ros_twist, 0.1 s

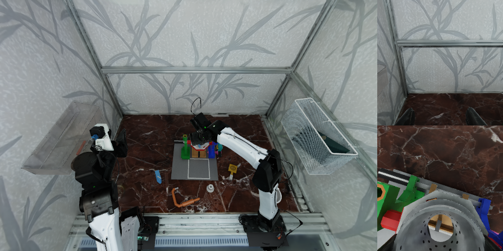R 390 -9 180, 48 12 -87, 27 -96 1, 80. L 246 331 427, 100 0 0, 0 -100 0, 51. Camera -111 61 894, 64 -1 -77, -1 -100 0

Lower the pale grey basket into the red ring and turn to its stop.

right_twist: {linear: {x: -0.002, y: 0.000, z: -0.005}, angular: {x: 0.00, y: 0.00, z: 0.00}}
right_gripper: {position: 0.039}
left_twist: {linear: {x: 0.000, y: 0.000, z: 0.000}, angular: {x: 0.00, y: 0.00, z: 0.00}}
left_gripper: {position: 0.051}
